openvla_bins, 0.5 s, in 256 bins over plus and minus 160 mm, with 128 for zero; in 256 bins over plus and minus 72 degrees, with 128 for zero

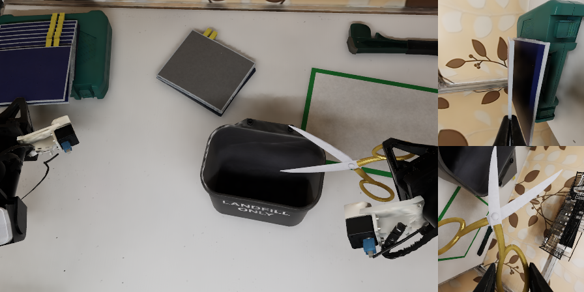R 229 14 646, -31 -53 79, -39 -69 -61, 35. L -358 -73 896, -2 -82 57, 5 57 82, 2. Camera 908, -4 -39 -92

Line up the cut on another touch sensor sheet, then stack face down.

128 128 128 128 128 128 0 200 139 41 139 147 165 0
